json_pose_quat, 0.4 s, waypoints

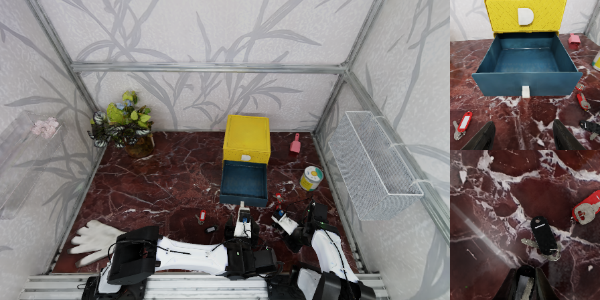R 171 -294 28, 30 31 -90, 71 -71 -1, 23. L 189 -119 146, 93 -7 -35, -8 -100 -1, 65. Camera -108 -49 898, 63 -1 -78, 0 -100 1
{"right": {"position": [0.171, -0.294, 0.028], "rotation": [0.087, -0.902, -0.371, -0.201], "gripper": 0.023}, "left": {"position": [0.189, -0.119, 0.146], "rotation": [0.019, 0.820, -0.037, 0.570], "gripper": 0.065}}

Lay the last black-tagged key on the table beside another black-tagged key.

{"right": {"position": [0.167, -0.294, 0.023], "rotation": [0.084, -0.904, -0.372, -0.194], "gripper": 0.019}, "left": {"gripper": 0.064}}
